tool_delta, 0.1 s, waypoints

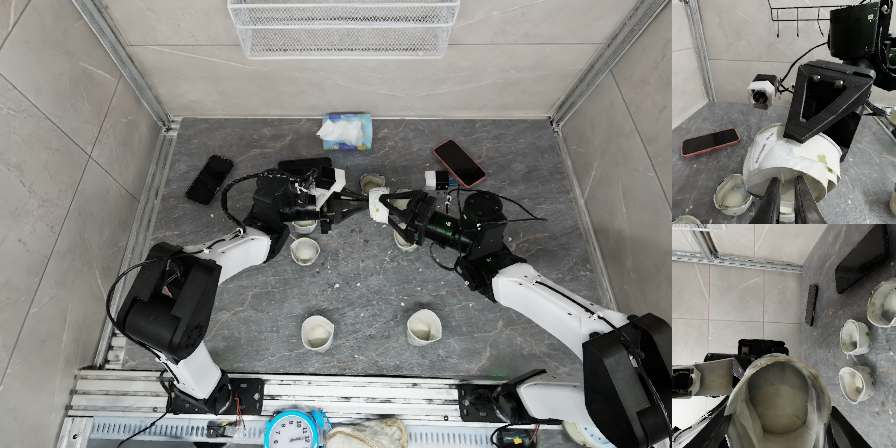R 91 639 330, -85 17 49, 18 98 -2, 56. L 42 635 338, 100 2 6, 7 -4 -100, 12. Camera 842, -2 91 42, 100 2 0

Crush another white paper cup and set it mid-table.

R487501514500494499496 L506503514497501502499
